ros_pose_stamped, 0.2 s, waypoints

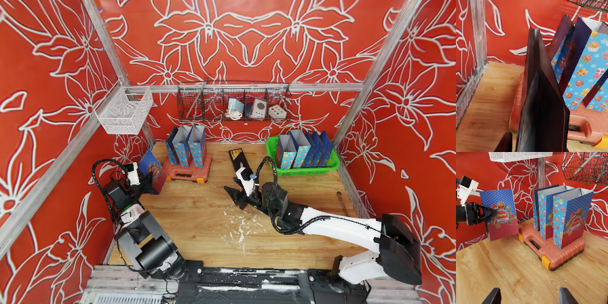R 240 100 273, 58 81 -14, 80 -59 -8, 50. L 325 484 189, 97 -4 -24, 1 -98 18, 30. Camera -151 72 881, 67 6 -74, 7 -100 -2
right_pose: {position: {x: 0.2396, y: 0.1004, z: 0.2729}, orientation: {x: -0.684, y: -0.319, z: -0.572, w: 0.323}}
right_gripper: {position: 0.0496}
left_pose: {position: {x: 0.3254, y: 0.4838, z: 0.1887}, orientation: {x: 0.784, y: 0.058, z: 0.614, w: 0.070}}
left_gripper: {position: 0.0304}

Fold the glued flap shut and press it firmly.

right_pose: {position: {x: 0.2394, y: 0.1005, z: 0.2729}, orientation: {x: -0.684, y: -0.319, z: -0.571, w: 0.323}}
right_gripper: {position: 0.0499}
left_pose: {position: {x: 0.3433, y: 0.4955, z: 0.1955}, orientation: {x: 0.746, y: -0.004, z: 0.665, w: 0.036}}
left_gripper: {position: 0.0266}
